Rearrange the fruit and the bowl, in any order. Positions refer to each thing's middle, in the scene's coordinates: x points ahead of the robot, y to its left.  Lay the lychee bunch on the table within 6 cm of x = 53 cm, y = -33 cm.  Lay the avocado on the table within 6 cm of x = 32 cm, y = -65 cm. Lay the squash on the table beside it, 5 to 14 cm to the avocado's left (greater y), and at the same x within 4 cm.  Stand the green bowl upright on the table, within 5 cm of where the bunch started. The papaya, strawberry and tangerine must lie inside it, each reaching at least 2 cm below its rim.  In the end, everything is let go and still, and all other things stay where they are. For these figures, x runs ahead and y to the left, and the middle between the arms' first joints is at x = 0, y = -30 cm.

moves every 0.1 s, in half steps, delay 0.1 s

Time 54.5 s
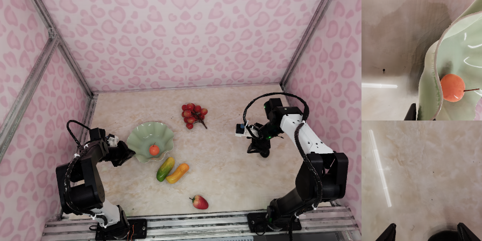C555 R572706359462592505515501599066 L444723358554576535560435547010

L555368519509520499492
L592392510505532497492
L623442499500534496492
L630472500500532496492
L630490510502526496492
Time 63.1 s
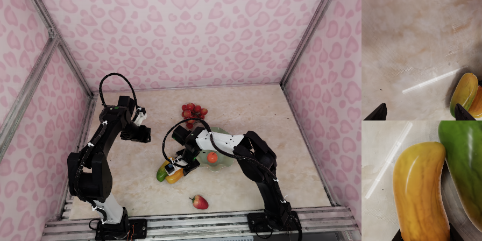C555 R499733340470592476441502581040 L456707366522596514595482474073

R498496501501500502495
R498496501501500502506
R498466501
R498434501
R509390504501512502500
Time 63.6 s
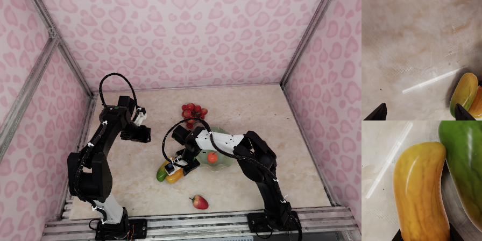C555 R499732340470592476441502581040 L456707366522596514595482474073

R523356507503522501500
R556354509503548501500
R581366519503570501500
R618408529501588497500
R641448535498596494500
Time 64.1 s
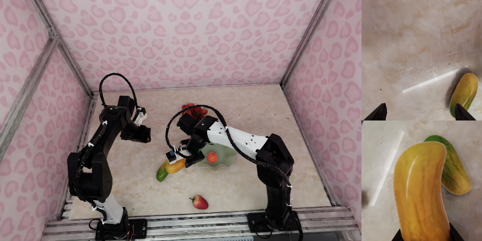C555 R505710342463591484459500591040 L456707366522596514595482474073

R652474541498598494500
R652480548502598496500
R649476554506598498500
R649474554509596499500
R649476554509596499500
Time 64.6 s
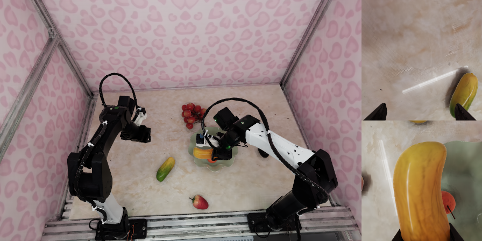C555 R536704348463593503520505598040 L456707366522596514595482474073

R651478550509594499500
R649486547506594498500
R646492542506594498500
R627518535505594497500 L520506475502504503500
R612540530507592496500 L538510452503510508500
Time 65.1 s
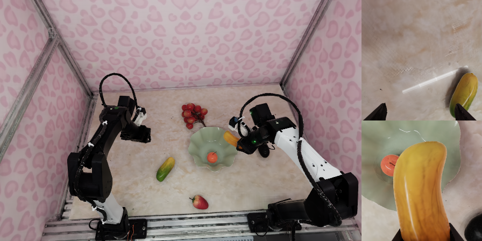C555 R565702357473593524573504568040 L456707366522596514595482474073

R582582528508574495500 L561512418507518515500
R563610531511560495500 L570498410516522518500
R538614533515538498500 L570494410520524520500
R522604538518524498500 L566498415521522522500
R512576545522514498500 L552502433517514520500
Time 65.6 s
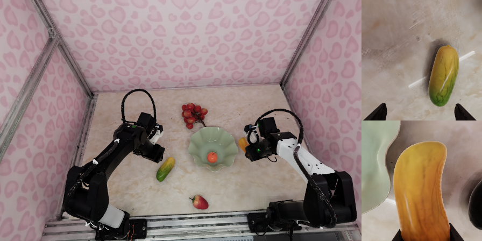C555 R578723355485596526593505536040 L472712346517598510589489456073

R509554544524508497500 L541502445515504516500
R510524541522506498500 L518494476514496510500
R508506535519506497500 L499490498513490506500
R510496527517506496500 L489486512511490502500
R512498519512504497500 L487486513511492502500
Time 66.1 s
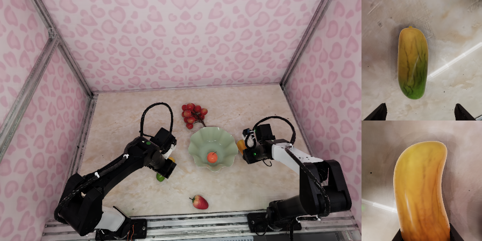C555 R578732359485594531594503534040 L480715335511599512586497449073

R510500512509504496500 L489486512508494502500
R512500511509504496500 L490486511508494502500
R510500508507504496500 L491488508507496500500
R507498507505502497500 L494492506
R504494507 L496496505
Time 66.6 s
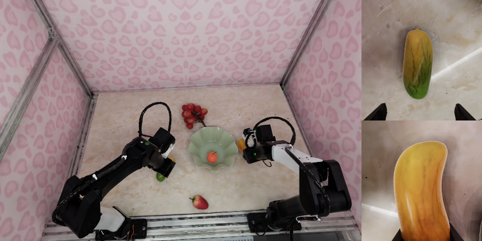C555 R578733360487593534594502533040 L479713336510598516587499451073

R502496503
R501496502
hold
hold
hold
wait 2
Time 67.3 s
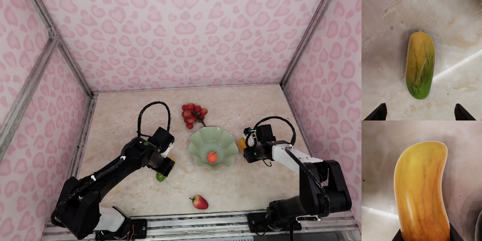C555 R579732361487593535595500532040 L479713337510598517587499451073

hold
hold
hold
R501498497500500500524 L505532511498504501500
R501496497500500500524 L506564525498506501500
R502470492500500500515 L511592531498508501500
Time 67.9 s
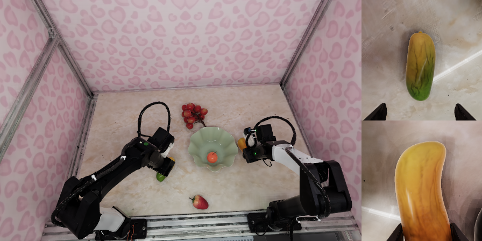C555 R579732361487592536595500532062 L479716338510598516587500451073

R505444485 L514602534502510499500
R500406474489508502500 L522578534507508496500
R494380468480514506500 L523556533508506495500
R472378449462524510500 L523526528510506494500
R455392422445532514500 L517510520507504493500
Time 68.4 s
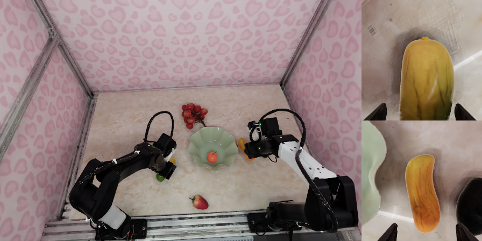C555 R579715360487592537596502528063 L479732341508599514586500450073

R434426400433538517500 L511502510504504495500
R427454393424542518500 L508502505
R445512407437536512515 L506502501
R464548428452526507515 L504502500
R483548451471516502508 L503504498498502501495
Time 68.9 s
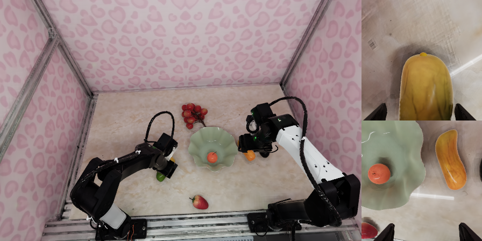C555 R568701350483598514598516508073 L480733343510598517586500449073

R488534470479510501500 L502506499498502501495
R489516486489504502500 L502504499500502500491
R489512490491502501500 L503500501500502500491
R489512490491500501500 L503500501500500500491
R489512490491498501500 L500500500500500500491
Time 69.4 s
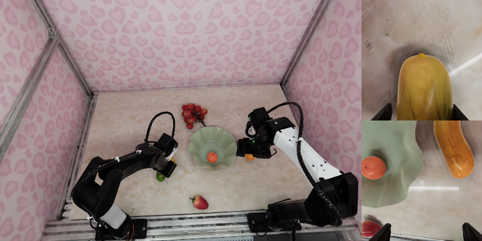C555 R568704346483598508599517501077 L481734343510598517585500448061

R490512492491498501500 L500500500500500500491
R494508494494500502500 L500498500500500500491
R498504494 L500500500500500500491
R500502496 L500498500500500500491
R501500494 L500498500500500500491
